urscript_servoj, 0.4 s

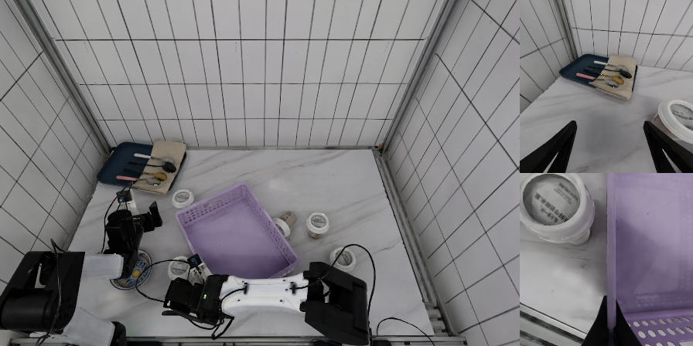R joints 79 108 75 -44 23 45, 142 67 63, 43 13 -89, 49 -87 11, 4. L joints -1 90 23 46 -11 -5, 397 325 95, 92 17 -35, 19 -98 3, 92. Camera -116 -62 889, 64 0 -77, 0 -100 0
servoj([1.3712, 1.8898, 1.3087, -0.7608, 0.4053, 0.7908]) # right
rq_move(244) # right
servoj([-0.0200, 1.5643, 0.4074, 0.8031, -0.1998, -0.0925]) # left
rq_move(0) # left

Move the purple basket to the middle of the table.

servoj([1.3603, 1.9268, 1.3026, -0.7220, 0.3699, 0.7688]) # right
rq_move(255) # right
